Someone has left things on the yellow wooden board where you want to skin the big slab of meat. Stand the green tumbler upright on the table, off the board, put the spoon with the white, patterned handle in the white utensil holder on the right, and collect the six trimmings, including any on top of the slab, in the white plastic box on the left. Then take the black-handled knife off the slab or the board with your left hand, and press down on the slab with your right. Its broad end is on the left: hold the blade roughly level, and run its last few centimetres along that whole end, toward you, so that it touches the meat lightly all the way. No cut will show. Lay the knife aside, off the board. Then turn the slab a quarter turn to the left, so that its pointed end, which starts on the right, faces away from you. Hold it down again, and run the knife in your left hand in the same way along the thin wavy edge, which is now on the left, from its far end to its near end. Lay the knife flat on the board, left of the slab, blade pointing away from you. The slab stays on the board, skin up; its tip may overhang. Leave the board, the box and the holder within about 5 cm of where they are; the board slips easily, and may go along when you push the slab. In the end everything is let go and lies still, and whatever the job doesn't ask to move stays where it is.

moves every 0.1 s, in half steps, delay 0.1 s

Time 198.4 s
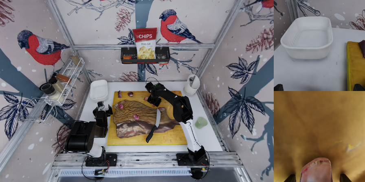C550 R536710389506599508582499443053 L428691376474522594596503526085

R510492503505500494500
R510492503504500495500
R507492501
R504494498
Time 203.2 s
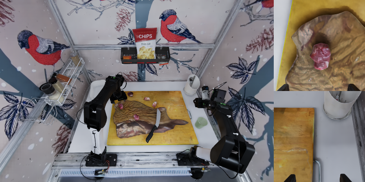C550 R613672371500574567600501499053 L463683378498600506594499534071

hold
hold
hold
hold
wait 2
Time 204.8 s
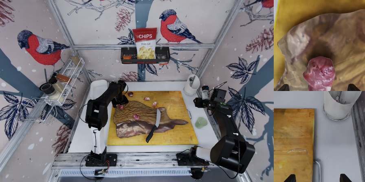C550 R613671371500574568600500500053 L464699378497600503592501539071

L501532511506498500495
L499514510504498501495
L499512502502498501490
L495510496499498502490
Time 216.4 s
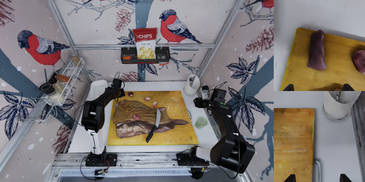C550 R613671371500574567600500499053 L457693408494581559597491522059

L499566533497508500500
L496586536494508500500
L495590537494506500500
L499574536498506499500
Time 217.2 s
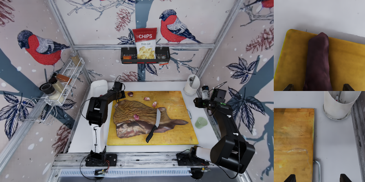C550 R613671371500574567600500499053 L456709415494581558597492521059

L503542518
L501534511498504499495
L500532506496504499495
L500532503493504499495
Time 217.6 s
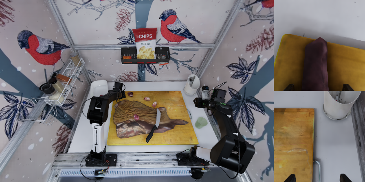C550 R613671371500574567600500499053 L457709417495580560597491521055

L500532500493504499495
L500532500493504499495
L500532500493504499495
L500532500493504499495
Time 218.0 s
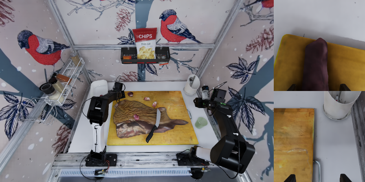C550 R613671371500574567600500499053 L457709417495580560597491520049

L500530500493504499495
L501530496493504499495
L502530488490502499495
L500530484490502499495
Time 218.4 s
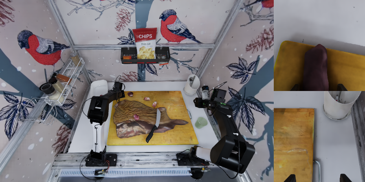C550 R613671371500574567600500499053 L456709420495579562598491519042

L501528483490502499495
L503528481490502499495
L503528481490502499495
L504528480490502499495
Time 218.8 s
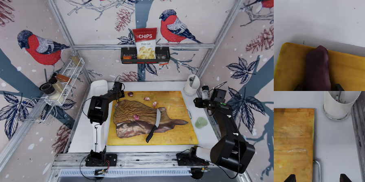C550 R613671371500574567600500499053 L456709420495578562598491519036

L505528481490502499495
L507516480488502498495
L507504480490502499495
L504504480490500499495
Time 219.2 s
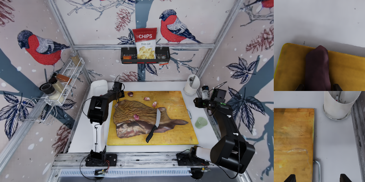C550 R613671371500574567600500499053 L456709420495578562598491519033

L504504480490500499508
L503500481490500499500
L503496481490500499500
L503488481490500499500
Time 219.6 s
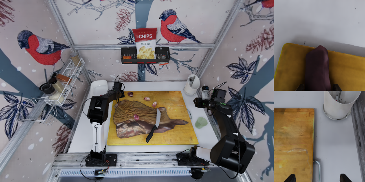C550 R613671371500574567600500499053 L456709420495579562598491519032

L503480481490500499500
L503482484492500501500
L502482486494500500500
L502480488
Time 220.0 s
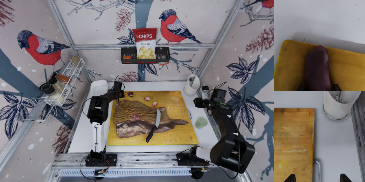C550 R613671371500574567600500499053 L456710419496580559598491519032

L501482490
L501482490
L501482490
L499482492
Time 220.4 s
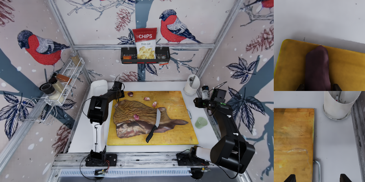C550 R613671371500574567600500499053 L456710419496581559598491519032

L499482492
L500482494
L498482499
L500482503
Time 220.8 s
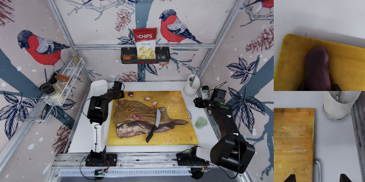C550 R613671371500574567600500499053 L456710416495583556598493519032

L501482508506498500500
L501484511507498498500
L503484513508500499500
L503484513508500499500
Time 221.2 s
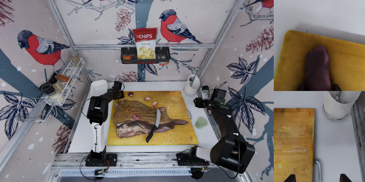C550 R613671371500574567600500499053 L455710416495584555598493520032

L503484513508500499500
L501472498503500500500
L500462484494500500500
L497428479493502502500
L495400481
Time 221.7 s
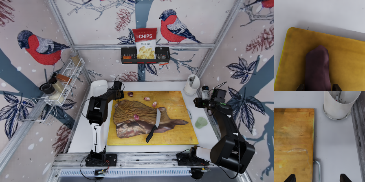C550 R613671371500574567600500499053 L455707413495586551598494520032

L483384499503504505500
L468382510505506509500
L434418526503506518500
L405452535498504524500
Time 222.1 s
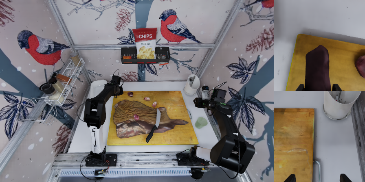C550 R613671371500574567600500499053 L455691413495584554598494518032

L364482540493500530500
L345502547487496534500
L338522549480496536500
L339530545476496535500
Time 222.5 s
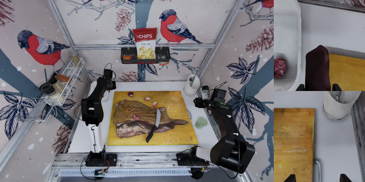C550 R613671371500574567600500499053 L433682421484583554598506521032

L347520552484494531500
L353508560494494526500
L376516560503494524500
L397528557512492523500
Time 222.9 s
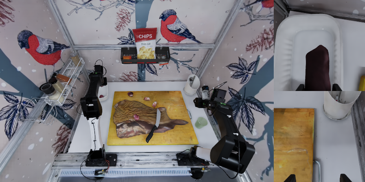C550 R613671371500574567600500499053 L411680432472580553595516526032

L431568539504496514500
L451590540502498510500
L466610537502500507500
L470622530502498507500
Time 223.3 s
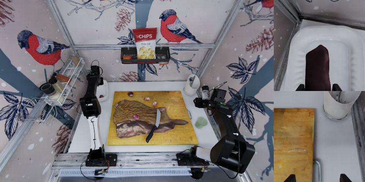C550 R613671371500574567600500499053 L405688435469579553594519528032

L475618521503498505500
L475602521505498507500
L476586519505498507500
L476576516503498505500
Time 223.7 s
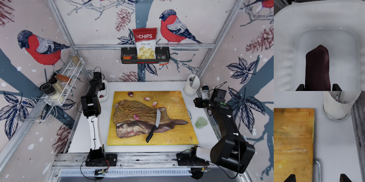C550 R613671371500574567600500499053 L405704434469581550594520527032

L478564510500498506516
L479556503496498505516
L479544503496498505510
L479540503
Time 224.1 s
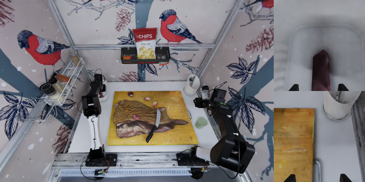C550 R613671371500574567600500499053 L405708434469581550594520527047

L479538503
L479540503
L479540503
L479540503
L482534503
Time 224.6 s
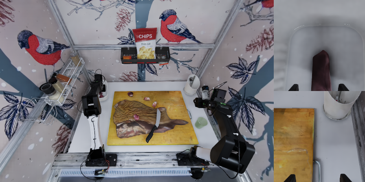C550 R613671371500574567600500499053 L404711434469581549594520527047

L485516503
L492496506
L495486509506500502500
L499486507
